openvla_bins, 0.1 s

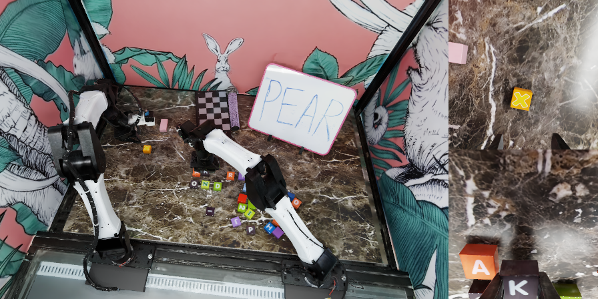R -69 82 998, -3 53 85, 100 7 0, 28. L -326 -49 986, 32 46 82, 17 83 -53, 40. Camera 920, 2 -54 -84

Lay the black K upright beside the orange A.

128 129 129 127 128 128 0 128 128 128 128 128 128 111
